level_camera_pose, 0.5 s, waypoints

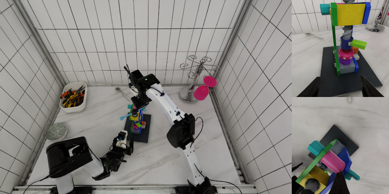R -36 695 529, -16 96 23, 83 0 56, 0. L -107 808 397, 29 21 93, 96 0 -30, 62. Camera 893, -1 76 65, 100 1 0
R491674382484596523583500556000 L473702349529521593596500470062

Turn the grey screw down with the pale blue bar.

R495675362493599509577500563000 L473702349529521593596500470064
